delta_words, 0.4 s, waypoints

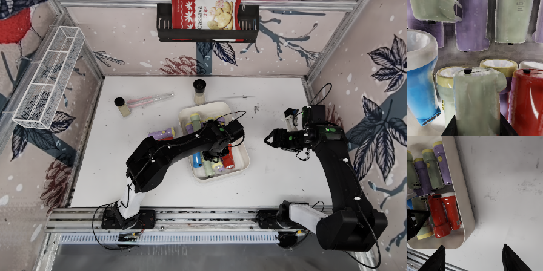R 281 727 350, -40 86 33, 91 42 0, 60. L 56 837 346, -3 99 17, 96 -1 28, 38. Camera 911, 2 89 46, 100 -2 0

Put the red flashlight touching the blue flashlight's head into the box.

R right 0 tipaway 0 close 1 L right 3 down 6 near 4 cw 1 tipleft 1 open 14
